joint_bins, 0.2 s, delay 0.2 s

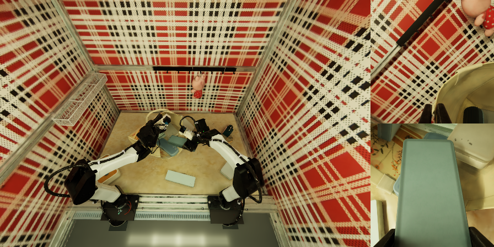R joints 26 87 69 -41 -26 -30, 307 -74 178, 22 60 -77, 90 -43 -8, 69. L joints -40 83 53 35 -33 48, 397 86 338, 99 -14 7, -5 -71 -71, 5. Camera -121 -65 895, 64 0 -77, 1 -100 1

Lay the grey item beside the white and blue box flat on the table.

106 119 132 120 123 120 82 128 128 128 128 128 128 0
